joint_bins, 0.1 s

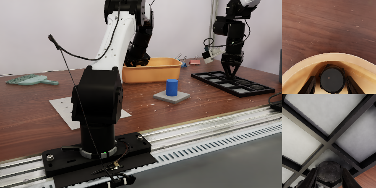R joints 1 99 59 -50 1 -38, 290 -301 20, 0 -1 -100, 61 -79 1, 39. L joints -35 147 130 -52 -22 -46, 503 28 23, 47 13 -87, 26 -97 -1, 50. Camera -429 419 266, 86 -41 -32, -43 -90 0

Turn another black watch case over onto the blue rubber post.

129 122 127 129 126 127 86 128 119 123 132 131 128 141
